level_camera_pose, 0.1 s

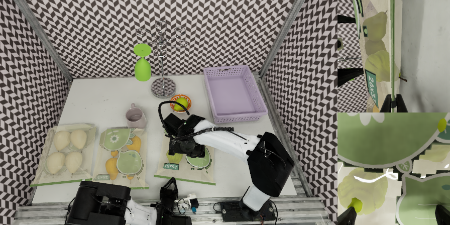R 56 779 308, 0 100 6, 100 0 -9, 94. L -1 824 203, 23 30 93, -4 95 -30, 8. Camera 861, -2 83 55, 100 2 0
R514695327500600506600500491094 L500706301523530593496595470008

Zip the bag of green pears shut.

R517700323506600498599494490094 L515706299529532590496595468000
